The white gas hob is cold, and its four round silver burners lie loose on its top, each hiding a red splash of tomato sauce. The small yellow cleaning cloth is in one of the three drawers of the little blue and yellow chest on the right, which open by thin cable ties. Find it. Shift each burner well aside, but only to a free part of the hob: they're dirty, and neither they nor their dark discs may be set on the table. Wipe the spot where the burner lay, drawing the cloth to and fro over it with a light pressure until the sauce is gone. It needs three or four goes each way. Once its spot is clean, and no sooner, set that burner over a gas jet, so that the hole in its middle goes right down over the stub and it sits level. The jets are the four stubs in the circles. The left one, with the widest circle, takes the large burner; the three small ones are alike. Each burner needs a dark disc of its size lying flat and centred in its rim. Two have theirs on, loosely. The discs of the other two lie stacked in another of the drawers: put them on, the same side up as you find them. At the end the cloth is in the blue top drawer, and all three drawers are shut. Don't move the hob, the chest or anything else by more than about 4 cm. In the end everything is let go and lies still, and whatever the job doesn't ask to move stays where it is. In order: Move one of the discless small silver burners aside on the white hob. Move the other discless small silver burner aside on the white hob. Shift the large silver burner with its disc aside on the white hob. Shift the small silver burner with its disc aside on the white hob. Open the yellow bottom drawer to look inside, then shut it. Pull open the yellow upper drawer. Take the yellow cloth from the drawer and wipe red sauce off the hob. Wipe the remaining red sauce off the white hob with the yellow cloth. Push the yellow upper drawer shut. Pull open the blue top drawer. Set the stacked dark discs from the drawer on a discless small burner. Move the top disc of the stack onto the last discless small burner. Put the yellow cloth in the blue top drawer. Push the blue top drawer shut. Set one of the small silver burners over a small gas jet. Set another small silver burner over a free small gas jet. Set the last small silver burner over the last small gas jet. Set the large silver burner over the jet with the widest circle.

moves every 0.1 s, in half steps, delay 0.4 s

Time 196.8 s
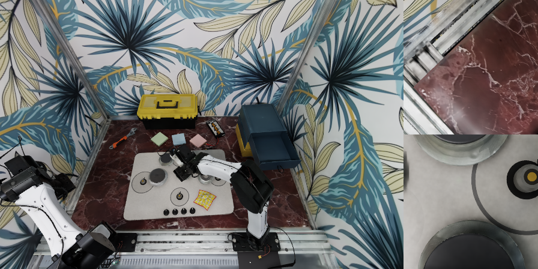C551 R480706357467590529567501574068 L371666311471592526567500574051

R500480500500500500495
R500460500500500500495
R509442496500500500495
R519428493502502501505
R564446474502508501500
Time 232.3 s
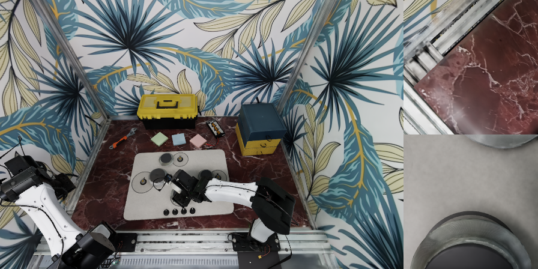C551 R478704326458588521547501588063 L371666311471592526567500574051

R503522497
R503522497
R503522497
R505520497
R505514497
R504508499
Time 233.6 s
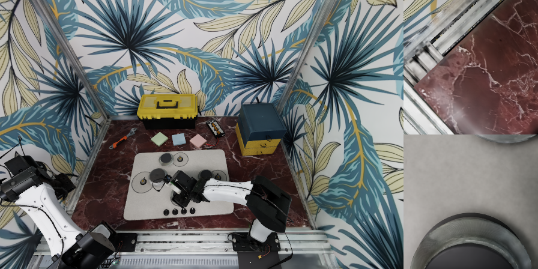C551 R478707326459589521547501588063 L371666311471592526567500574051

hold
R502502500
R500504500
R500508500
R498510500
R500510500
R500508500
R500504500
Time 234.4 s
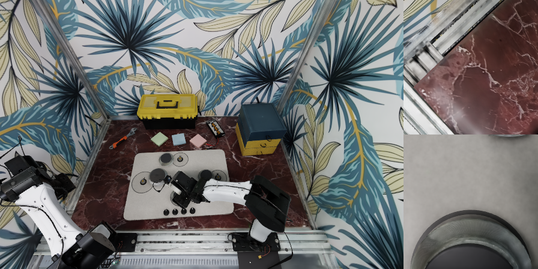C551 R478709326460589520547501588063 L371666311471592526567500574051

R500504500
R500504500
R500504500
R500504500
R500504500
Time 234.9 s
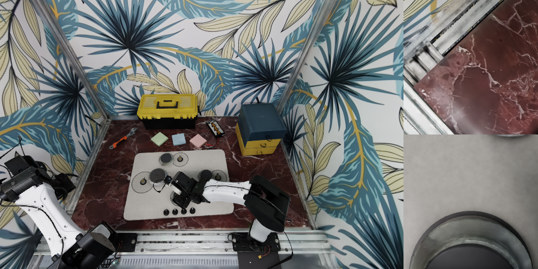C551 R478709326459589521547501588063 L371666311471592526567500574051

hold
R500504500
R502504500
R502504500
hold
R502504500500500500514
R502504500500498500513
R502500500500498500509
R504498499
R504498499
R504498499
R503498497
R503498497
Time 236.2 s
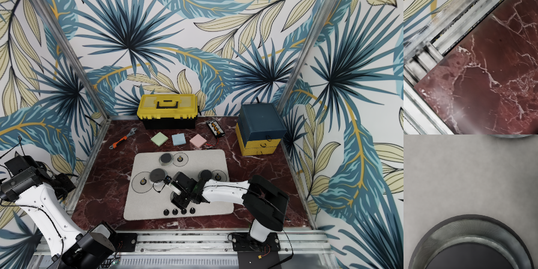C551 R477710326459589521547501588075 L371666311471592526567500574051

R504478499
R504458499
R504428499
R497398503
R518388522500510502500
R550396535498520499500
R591434550492532492500
R615464558489540488500
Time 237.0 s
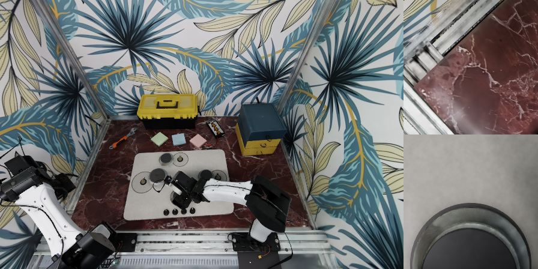C551 R479707325461590520547501588075 L371666311471592526567500574051

R622482559488542486500
R620486559489542488500
R603484551490538492500
R589484542492532494500
R562480532495524497500
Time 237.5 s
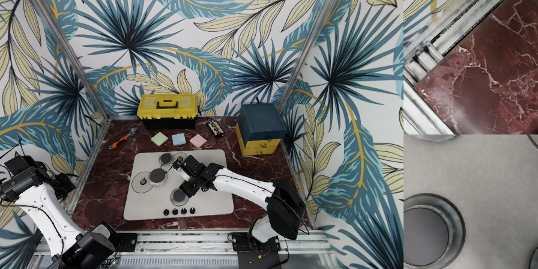C551 R492693335467592524560501580075 L371666311471592526567500574051

R544476526498518499500
R521472518500510502500
R505474511503504503500
R498476507
R496476507505500505500
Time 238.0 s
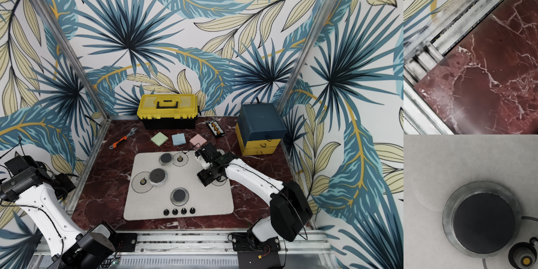C551 R513694345481595523578501562075 L371666311471592526567500574051

R494476508505500505500
R494476508505500505500
R494478508505500505500
R495482505
R499492502
hold
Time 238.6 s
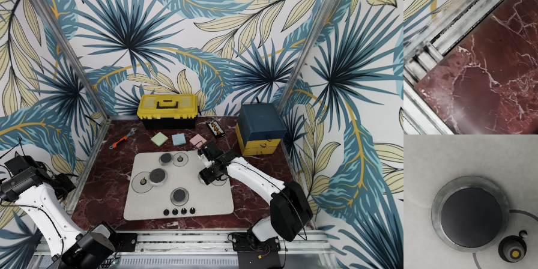C551 R515694345482596523580500560075 L371666311471592526567500574051

hold
hold
hold
R489528513
R479556530
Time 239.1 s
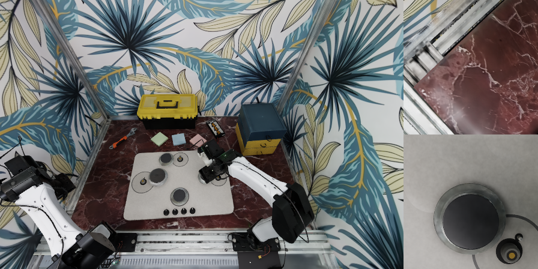C551 R514691346480595525580501560075 L371666311471592526567500574051

R476578535
R479592532
R488584517
R492574510
R493560506
R497552503
R499538502
R500530500
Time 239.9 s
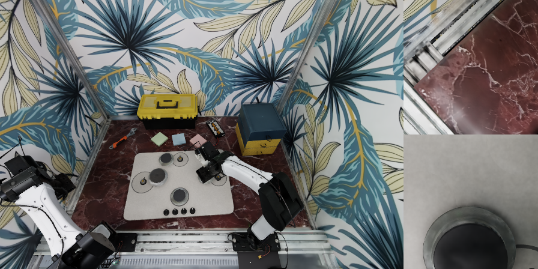C551 R511702351481595524580501560075 L371666311471592526567500574051

R503528497
R504528493495502497500
R506530492495502495500
R506530490493502496500
R506526490495502495500
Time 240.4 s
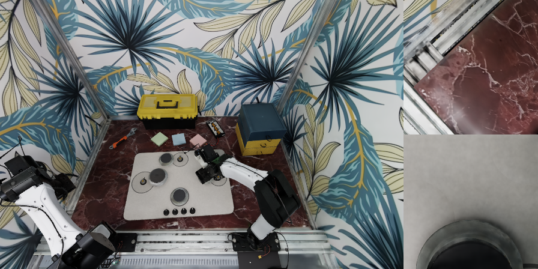C551 R510706352479594527580501560075 L371666311471592526567500574051

R503514495
R501504498
hold
hold
hold
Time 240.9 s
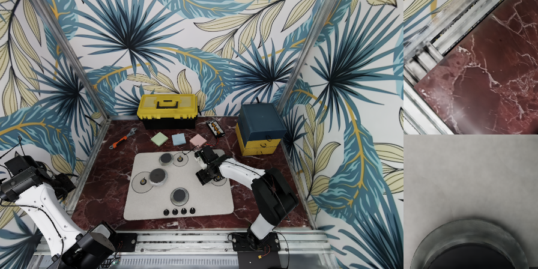C551 R511709352481595524580501560075 L371666311471592526567500574051

hold
R500500500500500500494
R500500500500500500494
R500500500500500500488
R500500500500500500488
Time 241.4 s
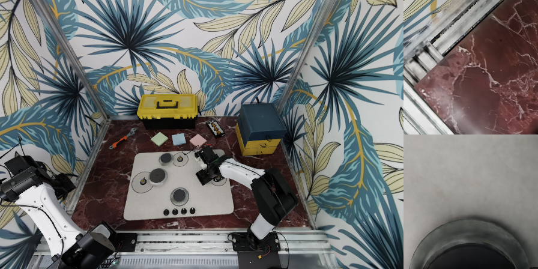C551 R511709352480595525580501560075 L371666311471592526567500574051

R500500500500500500488
R500500500500500500488
R500500500500500500494
R500500500500500500494
R500500500500500500494
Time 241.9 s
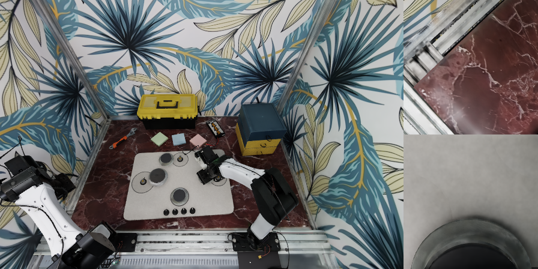C551 R511709352480595525580501560063 L371666311471592526567500574051

R500500500500500500504
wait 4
R508478490495500497500
R516456480490500494500
R516428488495500497500
R513402501505502503500
R540404511522512515500
R575418512534524522500
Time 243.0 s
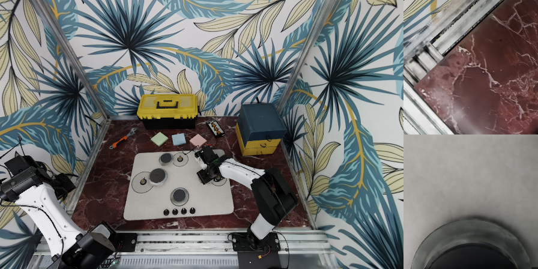C551 R511709351481595523580501560063 L371666311471592526567500574051

R581456505531524519500
R563488503527518516500
R520502516522508513500
R499506521521502511500
R490504519517498510500
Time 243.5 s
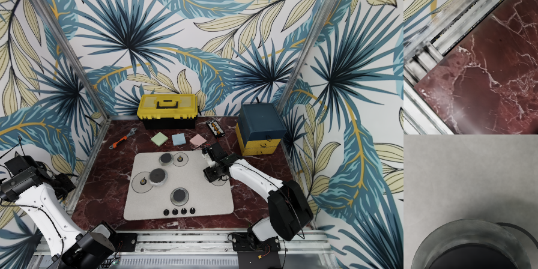C551 R521699349481593530585501553063 L371666311471592526567500574051

R491506515515498509500
R491498513512498507500
R489488515510498508500
R488478519512498507500
R490480517510498506500
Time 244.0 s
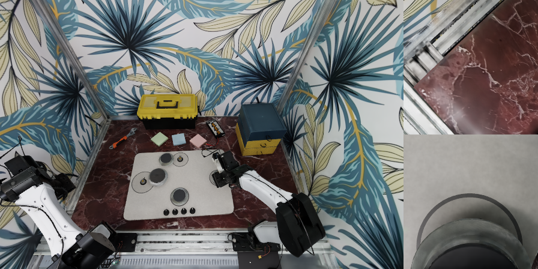C551 R529705347481591536588500547063 L371666311471592526567500574051

R489480515510498506500
R491480515508498506500
R491482513507498504500
R494484510507498504500
R494484508505498503500
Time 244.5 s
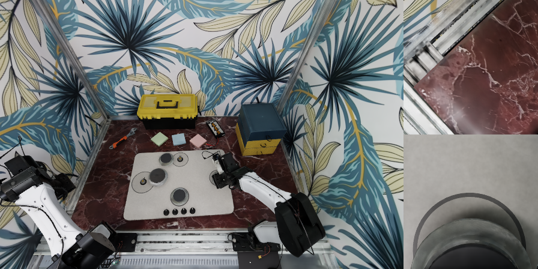C551 R529706347480591537588500547063 L371666311471592526567500574051

R496486507
R497492505
R497494505
R497494505
R499494504
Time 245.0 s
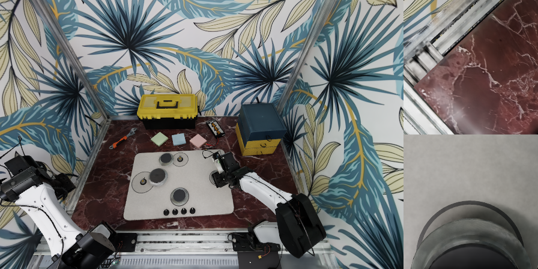C551 R528705348478590539588501547063 L371666311471592526567500574051

hold
hold
R501504498
R501504496
R501504498
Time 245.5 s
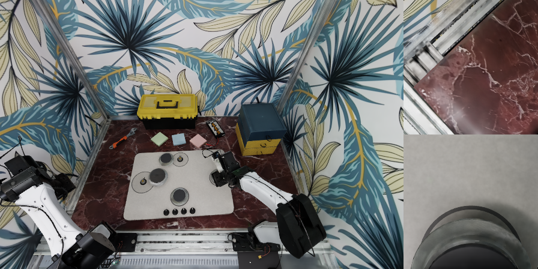C551 R527704348477589540588501548063 L371666311471592526567500574051

R501504498
R501504498
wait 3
R500506500
R500512500
R500514500
R500518500
R500520500
R500520500
R500522500
R501524498
R501526498
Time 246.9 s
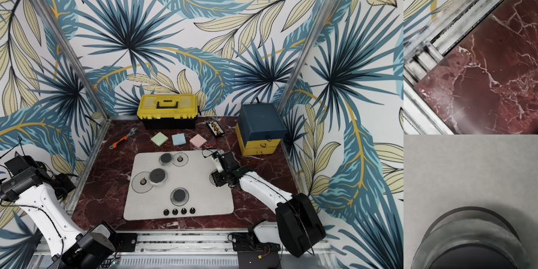C551 R527704349478589540588501548063 L371666311471592526567500574051

R501524498
R501522498
R501518498
R503518495
R503516495
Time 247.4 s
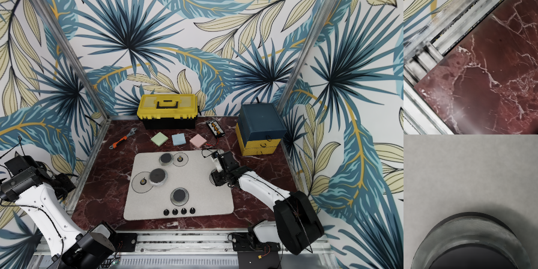C551 R527705350477589540588501548063 L371666311471592526567500574051

R502518493
R504518493
R504516493
R501508498
hold
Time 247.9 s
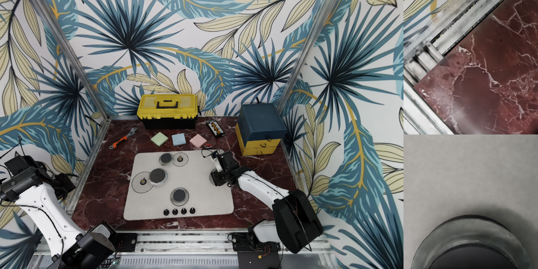C551 R526706350477589540588501548063 L371666311471592526567500574051

hold
hold
R500504500
R500508500
R500510500
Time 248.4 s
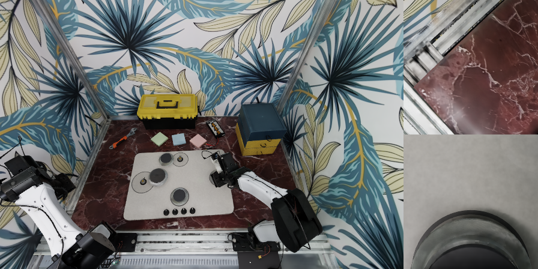C551 R527708349478589539588501548063 L371666311471592526567500574051

R500512500
R500508500
R502506500
R501508498
R501506498
R501506498
R501506498
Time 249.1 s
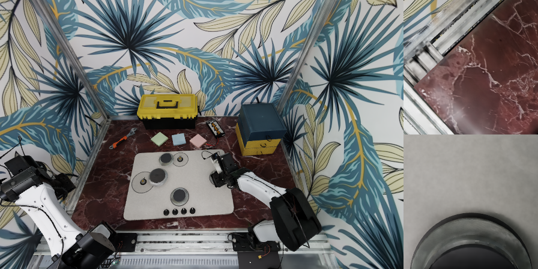C551 R527709350477589540588501548063 L371666311471592526567500574051

R501506498
R501506498
R501506498
R501506498
R501506498
R501506498
R501506498
R501506498500500500514 L515504511500506500524
R501506498500500500514 L528510520500512500524
R501502496500500500509 L553518538500522500513
R503498495 L565524548498526500500
R503474495 L586530563499534502500
R503450495 L597534575500538502500
R505410495 L603538584500538502500
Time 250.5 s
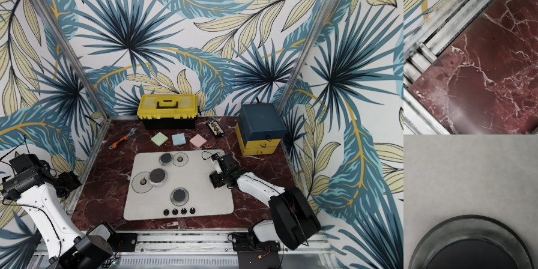C551 R527710350477588541588501548075 L374667314473592528571500570075

R505374503 L602538588503536503500
R548368503513510503500 L601538592503536503500
R593386494517520504500 L602540596503538503500
R635416479519526503500 L605538600505540503500
R641432478522526505500 L609534601506542501500
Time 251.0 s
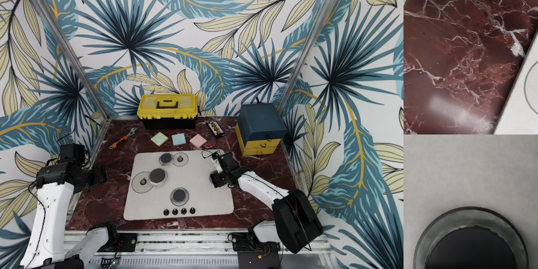C551 R527704349478589539588501548076 L396673327485593534592500540075

R638448474522522505500 L612530604508544500500
R630450476524520504500 L616524611510548500500
R623444482528516505500 L622520612512554497500
R618440485531514507500 L628522611511558495500
R597444491528508505500 L617520597509554496500
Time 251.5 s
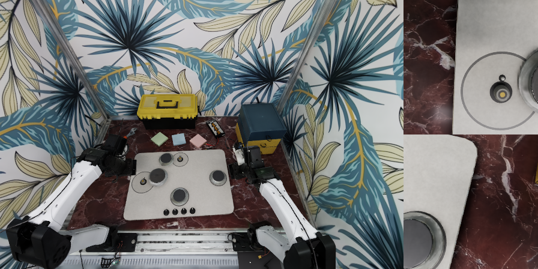C551 R550684350485581557596499528076 L419683344495595532600502509075

R575446496528502505500 L605518583507548496500
R548446505525494502500 L582510564505540497500
R538442511525494500500 L566508550505532497500
R516444515522492497500 L542504529503522497500
R502448516519490495500 L526500514501514498500
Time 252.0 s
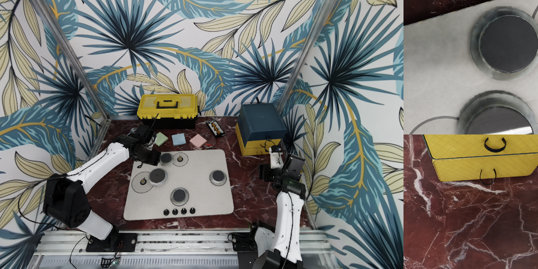C551 R582677344499572570600500502076 L442691364506594533597502477075

R493456514515490494500 L516498506501510498500
R495460512515492494500 L514498507501508498500
R497460511513492493500 L512500505
R497462511513494493500 L512500505
R496466509511494493500 L510500506
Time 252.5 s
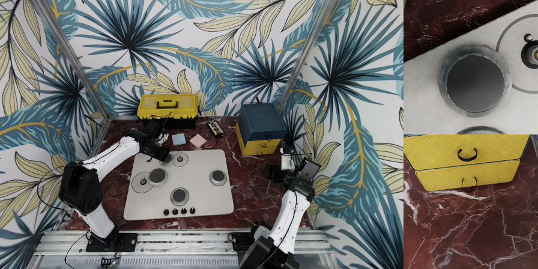C551 R589674344498567574600503500076 L450692371512594533593501463075

R497478505507498496500 L507500504
R498490500 L505500503
R500496500
hold
hold
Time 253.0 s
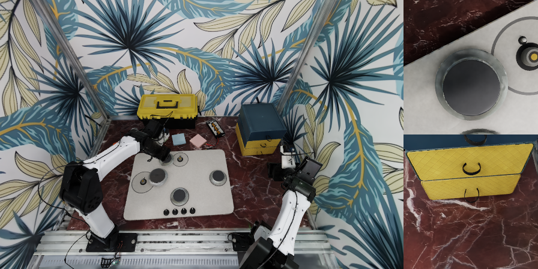C551 R588670345497564577600501503076 L452692371514593533592501461075

hold
L505528513
L513556526
L513576530
L510580524
L505570511
L501560504
